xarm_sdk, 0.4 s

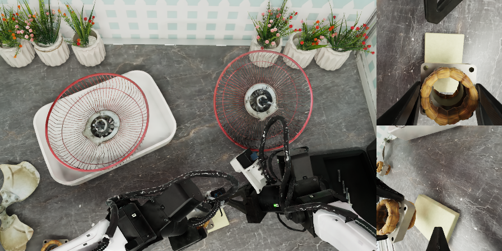R 260 -116 71, 15 78 -61, 61 -56 -57, 0. L 212 -37 85, 17 -49 -86, -94 -35 1, 58. Camera 72 1 867, 43 -3 -90, -2 -100 2
right.set_servo_cartesian([259.8, -116.1, 71.1, -137.1, -33.7, 20.1])
right.set_gripper_position(0)
left.set_servo_cartesian([212.2, -36.9, 85.3, 179.4, -31.2, -69.3])
left.set_gripper_position(537)

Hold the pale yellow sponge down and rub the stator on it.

right.set_servo_cartesian([261.4, -113.1, 92.4, -134.8, -36.2, 20.3])
left.set_servo_cartesian([215.4, -42.3, 94.2, 180.0, -33.3, -70.1])
left.set_gripper_position(418)
